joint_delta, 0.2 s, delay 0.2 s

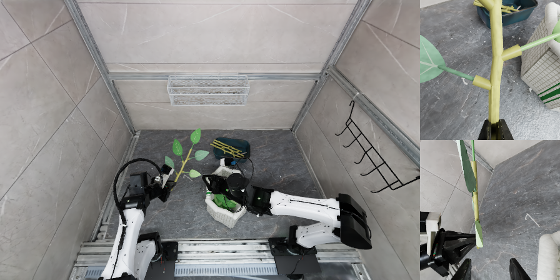R joints 64 78 51 7 16 56, 229 65 241, 63 70 -34, 30 -62 -72, 37. L joints 7 48 35 -35 38 30, 245 229 167, 59 -56 -59, -64 -76 9, 8. Camera -127 77 902, 65 -3 -76, -4 -100 1

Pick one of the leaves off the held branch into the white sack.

R505583525601525531501 L502498504496501501492
